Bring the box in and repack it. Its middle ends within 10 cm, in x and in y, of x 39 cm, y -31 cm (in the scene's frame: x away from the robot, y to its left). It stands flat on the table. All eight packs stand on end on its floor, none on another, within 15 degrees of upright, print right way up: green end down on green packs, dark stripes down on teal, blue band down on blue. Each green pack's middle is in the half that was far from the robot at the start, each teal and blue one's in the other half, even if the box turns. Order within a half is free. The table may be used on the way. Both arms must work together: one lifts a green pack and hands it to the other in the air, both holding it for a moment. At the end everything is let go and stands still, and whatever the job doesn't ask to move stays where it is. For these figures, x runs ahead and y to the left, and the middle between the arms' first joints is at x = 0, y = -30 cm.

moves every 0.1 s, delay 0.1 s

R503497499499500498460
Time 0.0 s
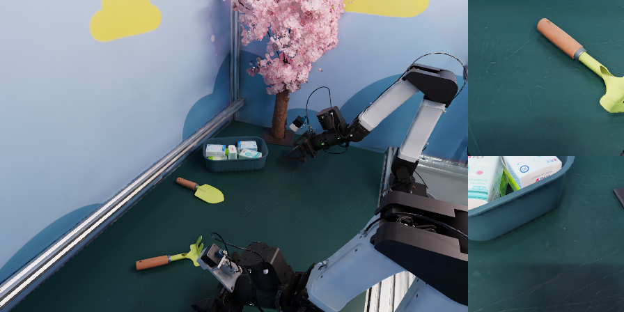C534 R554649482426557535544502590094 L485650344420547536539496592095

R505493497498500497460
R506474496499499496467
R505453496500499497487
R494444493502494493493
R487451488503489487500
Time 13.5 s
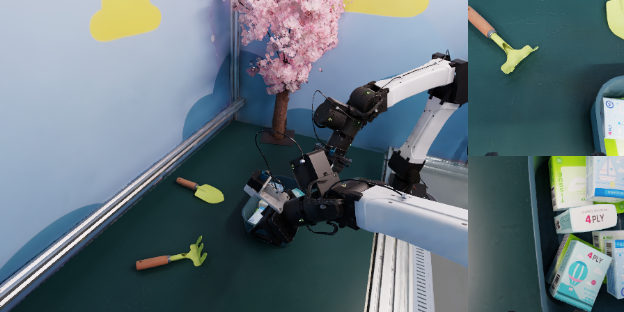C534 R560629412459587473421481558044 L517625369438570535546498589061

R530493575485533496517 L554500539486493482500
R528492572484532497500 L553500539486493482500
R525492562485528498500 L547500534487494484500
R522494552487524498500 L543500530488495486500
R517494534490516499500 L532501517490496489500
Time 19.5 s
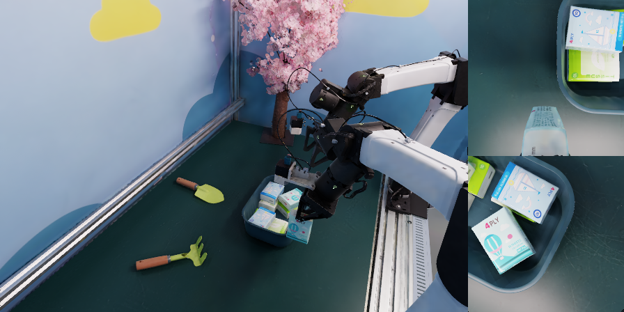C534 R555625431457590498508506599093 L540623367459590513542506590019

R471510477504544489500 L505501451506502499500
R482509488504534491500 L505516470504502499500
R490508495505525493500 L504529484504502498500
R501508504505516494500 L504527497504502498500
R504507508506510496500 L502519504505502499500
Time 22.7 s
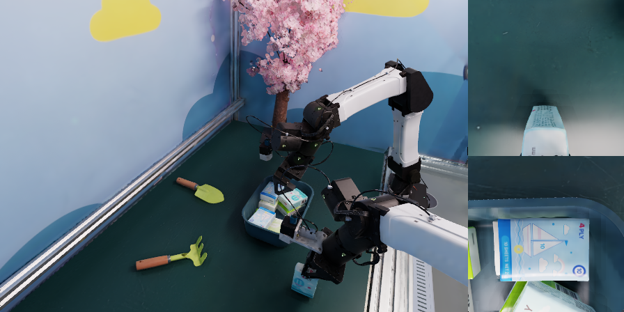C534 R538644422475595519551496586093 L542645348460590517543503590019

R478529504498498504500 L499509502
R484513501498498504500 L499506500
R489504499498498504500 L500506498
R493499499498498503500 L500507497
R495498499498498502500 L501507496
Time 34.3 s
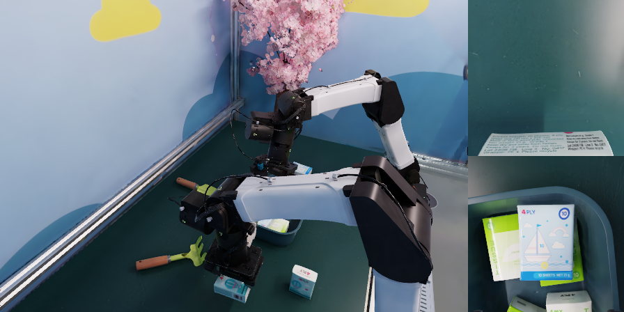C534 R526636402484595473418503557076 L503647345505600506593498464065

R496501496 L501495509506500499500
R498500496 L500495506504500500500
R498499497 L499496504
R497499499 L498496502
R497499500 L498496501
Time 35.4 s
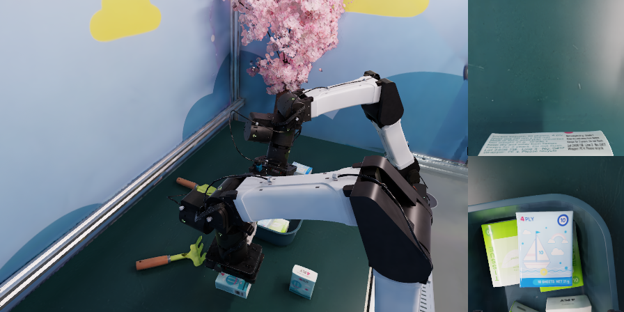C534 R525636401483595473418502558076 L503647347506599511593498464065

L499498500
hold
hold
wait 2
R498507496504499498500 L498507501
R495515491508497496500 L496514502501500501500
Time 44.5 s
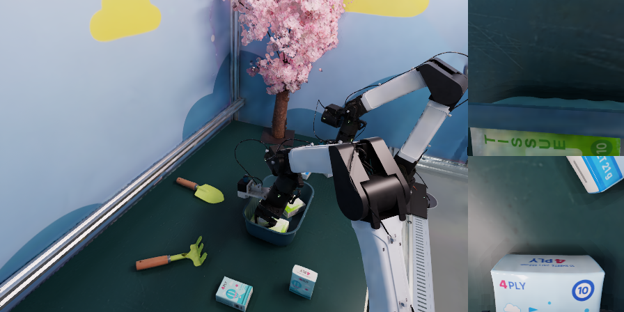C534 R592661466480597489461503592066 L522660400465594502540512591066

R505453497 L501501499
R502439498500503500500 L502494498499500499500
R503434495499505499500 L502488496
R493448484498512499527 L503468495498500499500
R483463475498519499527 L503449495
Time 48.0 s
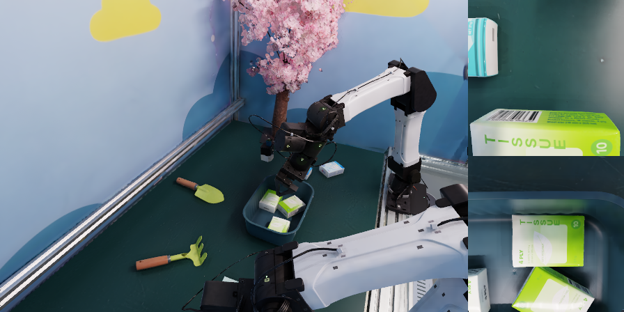C534 R538640418471594517548499588092 L517646320503594534594509468066

L501498500
L501498500
hold
hold
hold
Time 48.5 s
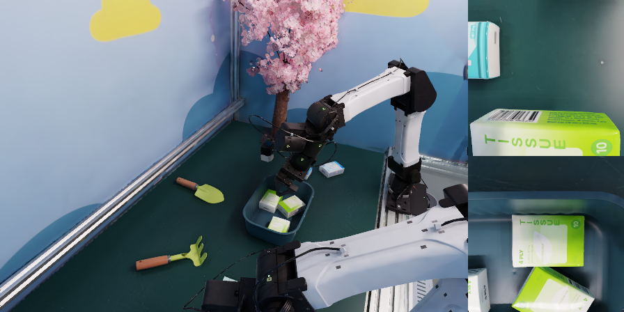C534 R538640418471594517548499588092 L517646320502594535594510468066

hold
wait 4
R497505501 L497507499500500501500
R493510502499499500500 L495514499500500502500
R485522504 L494529500
R479531508499499502500 L492540500500500503500
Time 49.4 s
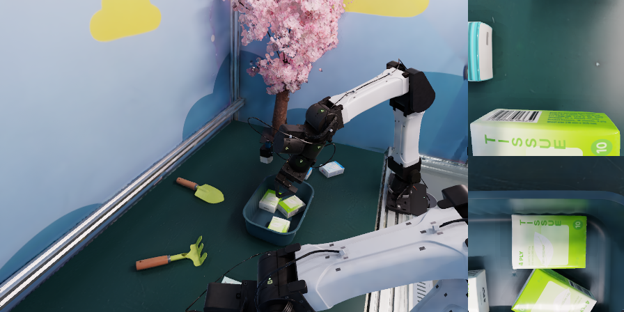C534 R538642418472594517548498588092 L519648320503594535594509468066

R478540510 L492540500
R479543512 L491532500500500502500
R481534509499499503500 L488517500500500504500
R483524506498499503500 L488509500500500504500
R487510503498499503500 L491505500
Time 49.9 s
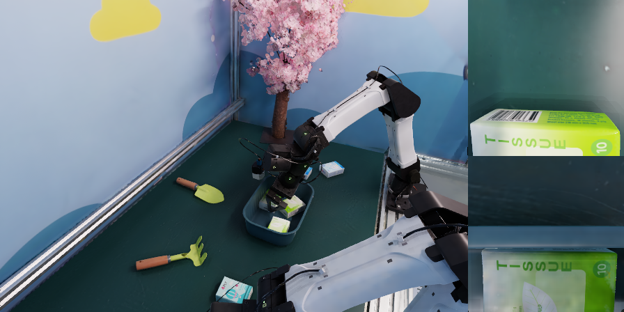C534 R533659421474595517547497588092 L520660320504594535594508468066

R491502503499500503500 L494504500
R495498502 L496504500
R497498503 L496504500
R497499503 L497504500499500500520
R498499503 L498503500499500500520
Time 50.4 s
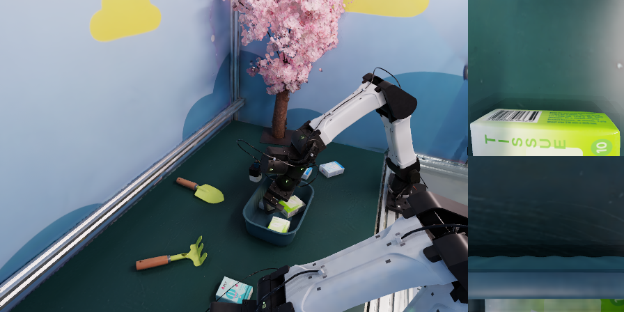C534 R531661421472595516547499588092 L518660320502594535594510468070

R498499503 L498501499499500500512
R499499503
R499499502500500500471 L500500499
R499499501500499500471 L501500499
R500499500500499500484 L503493498499500498500
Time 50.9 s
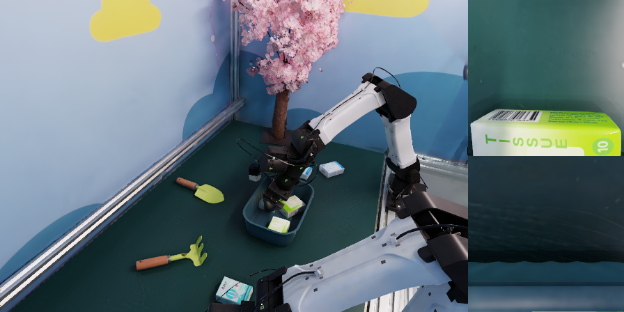C534 R531661422472595516547499588072 L518661320502594535594510468085

L505487497
L506469497499500497500
L505452497
L503436498
R501499500 L505430499499499498500
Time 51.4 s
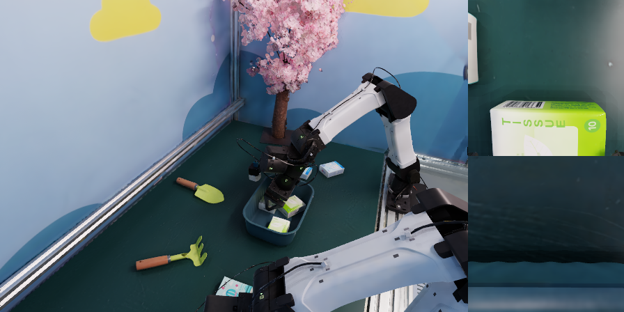C534 R531661422472595516546499589065 L517652320503594535594509468085

R503493500500500499500 L511444513498498495490
R504486501500500498500 L515459527497498492490
R506466501 L521477549495498489494
R506446500500500498500 L520486562494497489500
R504427501 L517492571493497488500
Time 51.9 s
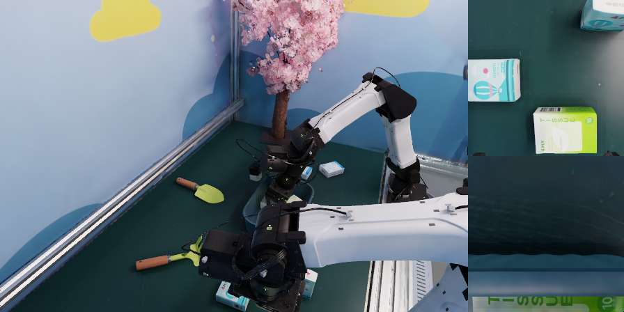C534 R532659422475596516546497589065 L518634332506594533593507463076

R504416503500500503500 L515495572492495488500
R514431517500501503500 L512495573492494490500
R525451532500501502500 L512495573492495491500
R537474553500502500500 L511502573492495491500
R544488565500502499500 L511510572493496491500
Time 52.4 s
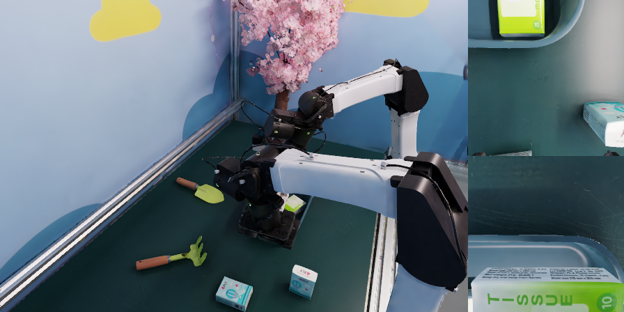C534 R534635428471594516548500588065 L524633365519595525590492458076

R546493570500502499500 L511516562493497492500
R541492568500501502500 L511516553494497493500
R538491566500499504500 L508510537496497494500
R537492566501498504500 L506504525498498496500
R536492566501498504500 L505499512499498496500
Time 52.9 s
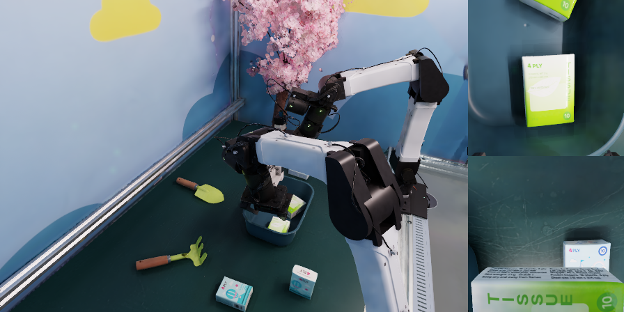C534 R555635459477596518557499582065 L526641389526595517589483458076

R535492566501498504500 L504497505499498497500
R530496560502498504500 L504496502500498497500
R526498554502498505500 L504497502
R514512535502497505500 L504497502
R505525520502496505500 L504497502
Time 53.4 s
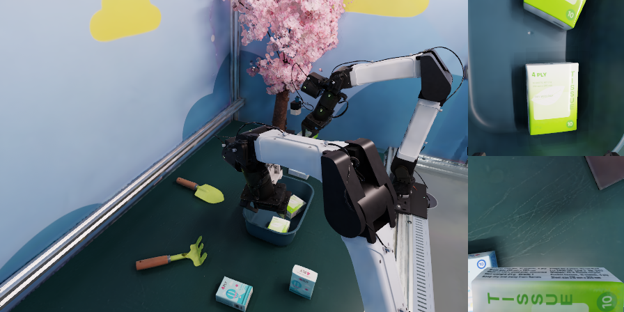C534 R572637488478595520564499577065 L526641390527595517589482459076

R498528506501495503500 L503498502
R495524501501496503500 L502498502
R491511502501498503500
R492504503501499503500
R492499503501499503500
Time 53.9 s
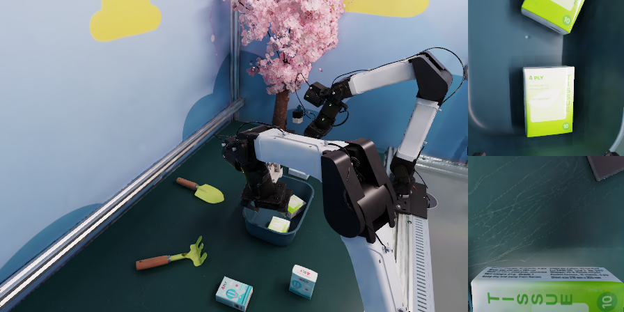C534 R574646489477596519561499579065 L527640391529594517589480460076

R494499502
R495499500
R496499500
R497500499
R498500500
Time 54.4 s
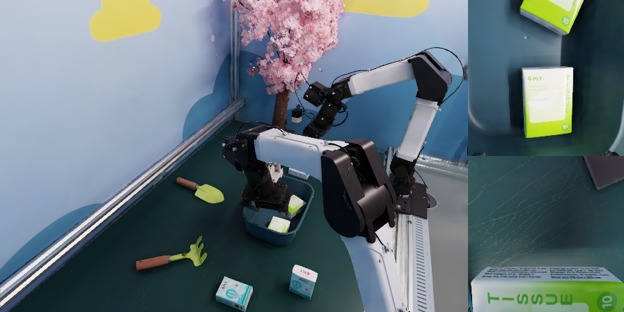C534 R573646490475595520561499579065 L527640391529594517589480460076

hold
hold
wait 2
R498506501501500501500 L501505504
R496512503 L503510507501500502500
R497528502 L508523513
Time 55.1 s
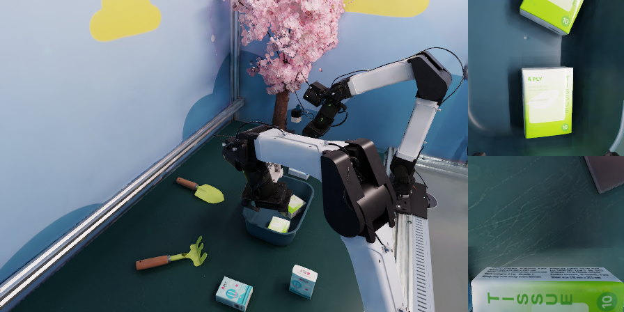C534 R572647490474595520561500580065 L528641391529594517589480460076

R497540502 L512534517
R499537501 L514544515
R498528502 L512550513
R495511504502500503500 L508543509501499502500
R495502505502500503500 L503533508
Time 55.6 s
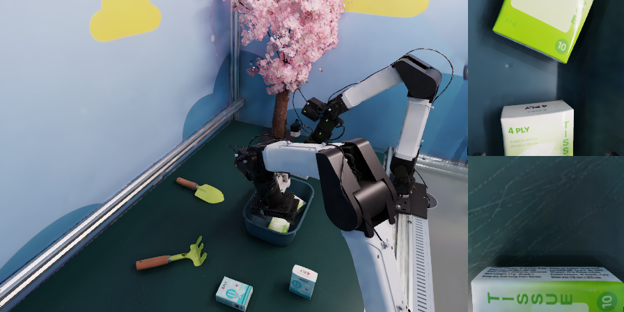C534 R574661489476596518561500580065 L535654395530594515588478459076

R496499503 L499518506502499502500
L497509503
L497505501
L498505499
R500500500500500500522 L498505499
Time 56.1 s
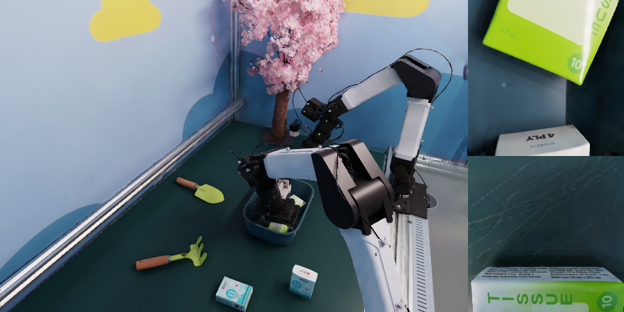C534 R572661490474595519560500580065 L536659397529594517589480458076

R500500500500500500522 L498505498
R501501500500500500512 L499505498
R501500500 L499505498
L499503498499500501466
L499503498500500501466
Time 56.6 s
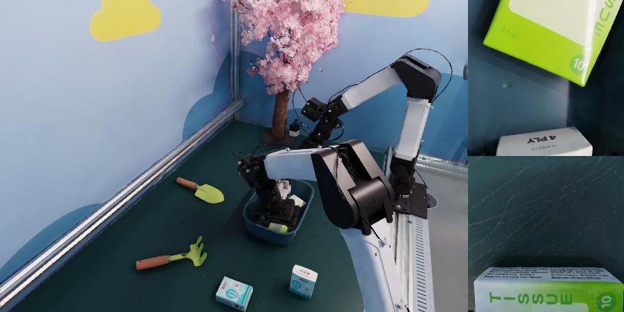C534 R572661490474595519560500580086 L535660397529594517589480459068

L499502498499500501482
R502501499499500499500 L499501498
R504495497499500498500
R506488496498500497500 L499500498
R507468495498501497500 L499500498499500500506
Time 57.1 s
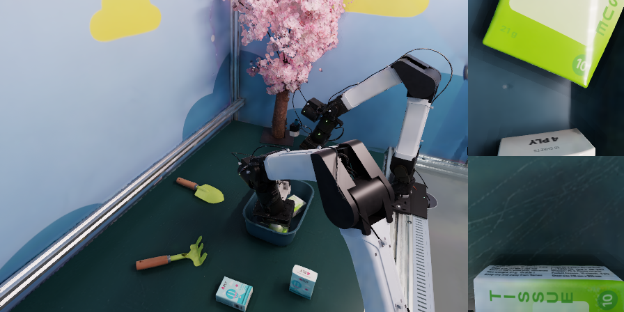C534 R573661489475595518560500580086 L535661397529594517589480459047

R505447496 L500500497
R499426495500501503500 L501493496
R498419490499501504500 L502486495497500499500
R493433468492501507464 L502465494
R489450446486501509464 L502444495
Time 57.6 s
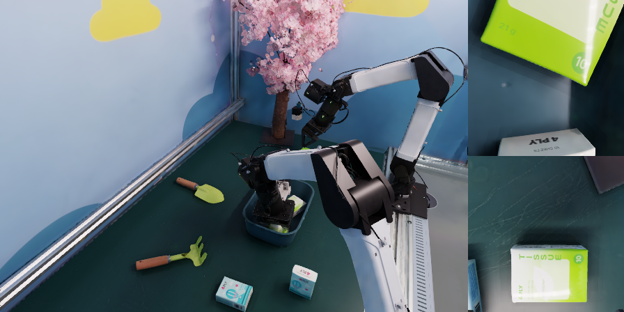C534 R572641489472594519560502580077 L536660396529595515589480459047

R483464424480500512481 L500429503506500497500
R478467416478500515500 L501422507513501495500
R475465415477501518500 L506427512524501490500
R474466415476502519500 L509433517533502486500
R474467416476502518500 L512438521540503482500
